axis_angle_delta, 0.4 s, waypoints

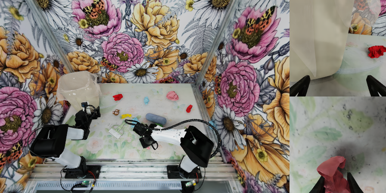R 169 -86 25, 14 5 -99, 46 -89 2, 34. L 398 327 103, 96 8 -26, 9 -100 4, 94. Camera -130 -72 878, 64 0 -77, 0 -100 0

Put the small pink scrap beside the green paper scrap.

right position: 0.2 0.8 -0.4; rotation: 0.91 -0.35 0.23 1.8; gripper: 0.0
left position: 0.0 0.0 0.0
